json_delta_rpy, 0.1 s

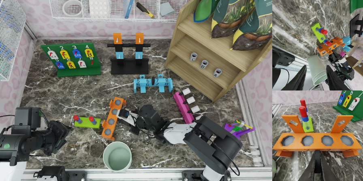R 249 59 43, 24 83 -49, 96 -28 0, 13. L 153 250 185, 27 -32 -91, 75 -52 41, 46. Camera 21 -1 896, 40 -1 -91, 0 -100 1

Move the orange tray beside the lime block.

{"right": {"position": {"x": -0.5, "y": -0.3, "z": -0.3}, "grip": 0.00}}
